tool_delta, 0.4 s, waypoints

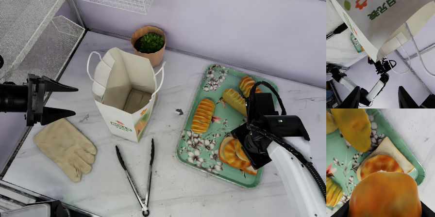R 267 672 156, 15 99 7, 45 -1 -89, 76. L -216 465 218, 82 54 20, 20 -58 79, 49. Camera 789, 0 92 40, 100 0 0

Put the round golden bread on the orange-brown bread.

R494501524499500500496 L500500500500500500501
